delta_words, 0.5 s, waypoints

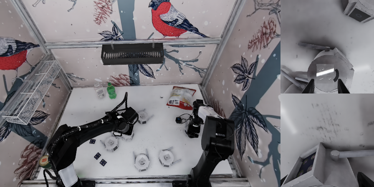R 314 865 414, 1 100 -1, 35 0 94, 94. L -114 813 398, 2 95 31, 97 6 -24, 35. Camera 895, -2 76 65, 100 3 0

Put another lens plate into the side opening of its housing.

R right 0 open 1 L left 4 down 13 away 3 tipaway 2 cw 2 tipleft 2 open 1
